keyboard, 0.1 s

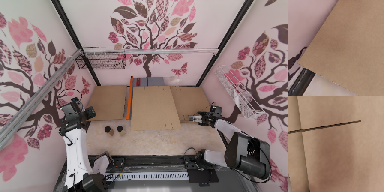R 455 733 372, 1 82 57, 1 -57 82, 58. L -397 553 320, -36 66 66, 88 0 48, 75. Camera 800, -1 77 64, 100 1 0

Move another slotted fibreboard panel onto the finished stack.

R> a3 r4 s5 i1 j1
